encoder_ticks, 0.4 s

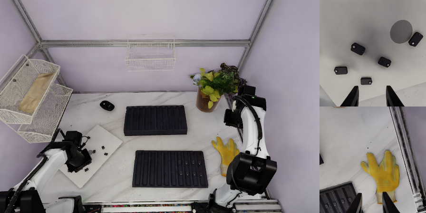R joints -19 92 94 -75 0 -1, 331 -410 212, 28 -9 -96, -30 -95 0, 27. L joints 1 70 42 -55 0 -34, 204 309 55, 12 1 -99, 57 -82 7, 33. Camera -121 -55 905, 63 -2 -77, -2 -100 0
1831,3099,3120,1200,2044,2037,27,2061,2839,2521,1423,2049,1659,33

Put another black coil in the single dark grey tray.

1831,3099,3120,1200,2044,2037,27,2070,2830,2503,1432,2052,1671,33
